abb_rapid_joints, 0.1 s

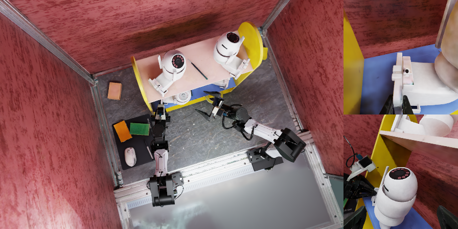R joints 35 94 45 63 -19 -17, 356 9 294, 58 79 19, 70 -60 39, 90. L joints -10 86 33 41 9 3, 420 200 188, 92 -32 -20, -34 -94 -3, 10. Camera 186 209 1328, 14 -4 -99, -29 -96 0
T_ROB_R: MoveAbsJ [34.7,94.3,44.5,62.6,-18.7,-17.5], vmax, fine, tool0;
T_ROB_R: g_MoveTo 90.3;
T_ROB_L: MoveAbsJ [-9.9,85.8,33.3,41.4,8.6,2.8], vmax, fine, tool0;
T_ROB_L: g_MoveTo 9.5;

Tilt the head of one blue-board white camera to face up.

T_ROB_R: g_MoveTo 90.8;
T_ROB_L: MoveAbsJ [-10.3,85.9,33.2,41.6,13.5,2.0], vmax, fine, tool0;
T_ROB_L: g_MoveTo 0.0;
